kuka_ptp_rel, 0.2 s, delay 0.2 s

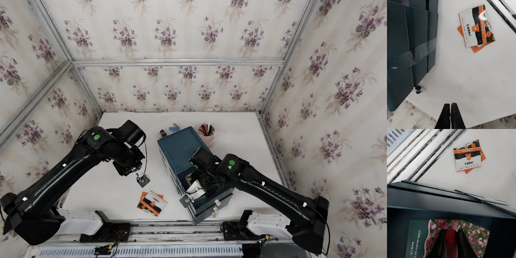R joints 54 67 67 -67 -10 -78, 117 -80 200, 8 42 -91, 69 64 35, 13. L joints -40 78 88 -87 1 102, 190 143 247, 18 -14 -97, -61 76 -23, 0. Camera -140 -69 866, 65 -1 -76, -1 -100 0

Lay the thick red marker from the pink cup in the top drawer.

R: PTP_REL {A1 -0.32, A2 0.01, A3 0.10, A4 -0.16, A5 -0.09, A6 -0.09}
R: GRIP(7.7)
